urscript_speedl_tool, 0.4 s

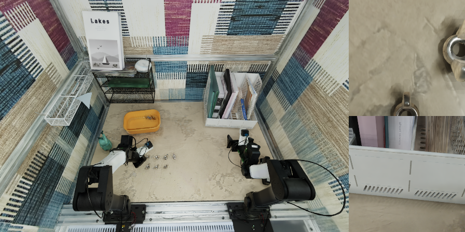R 371 806 479, 0 26 97, 100 -4 1, 89. L -180 882 376, 39 87 30, 59 1 -81, 3. Camera 904, 0 79 62, 100 0 0

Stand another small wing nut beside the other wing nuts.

speedl(in_tool([0.000, 0.000, 0.000, 0.00, 0.00, 0.00]), a=5) # right
rq_move(0) # right
speedl(in_tool([-0.001, 0.000, -0.002, 0.00, 0.00, 0.00]), a=5) # left
rq_move(255) # left
